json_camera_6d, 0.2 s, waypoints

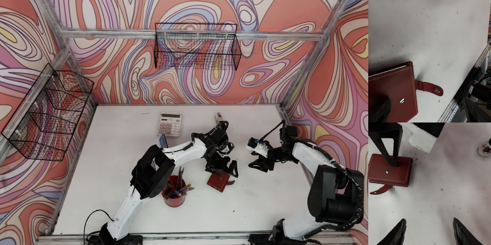R 306 166 893, -56 31 77, 40 -71 58, 60. L 190 228 888, 58 68 45, 67 -8 -74, 93. Camera 891, 1 -63 -77
{"right": {"position": [0.306, 0.166, 0.893], "rotation": [-0.722, -0.635, -0.274, 0.403, -0.708, 0.579], "gripper": 0.060}, "left": {"position": [0.190, 0.228, 0.888], "rotation": [0.465, -0.727, 0.505, 0.671, -0.083, -0.737], "gripper": 0.093}}

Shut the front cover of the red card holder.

{"right": {"position": [0.306, 0.166, 0.893], "rotation": [-0.721, -0.637, -0.274, 0.404, -0.707, 0.581], "gripper": 0.060}, "left": {"position": [0.187, 0.224, 0.887], "rotation": [0.453, -0.729, 0.513, 0.675, -0.096, -0.732], "gripper": 0.093}}
